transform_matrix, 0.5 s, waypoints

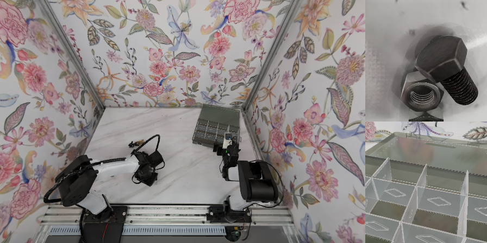R 370 -321 105, 95 -7 -30, -6 -100 4, 95. L 158 118 28, -2 1 -100, -41 -91 -1, 40. Camera -135 -69 899, 64 0 -77, 0 -100 0
right matrix: 0.301 -0.058 0.952 0.370 0.024 -0.997 -0.068 -0.321 0.953 0.043 -0.299 0.105; gripper: 0.095
left matrix: 0.914 -0.406 -0.016 0.158 -0.406 -0.914 0.013 0.118 -0.020 -0.006 -1.000 0.028; gripper: 0.040

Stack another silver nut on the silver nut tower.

right matrix: 0.300 -0.058 0.952 0.370 0.024 -0.997 -0.068 -0.321 0.954 0.043 -0.298 0.105
left matrix: 0.910 -0.414 -0.014 0.158 -0.414 -0.910 0.012 0.116 -0.018 -0.005 -1.000 0.016; gripper: 0.041
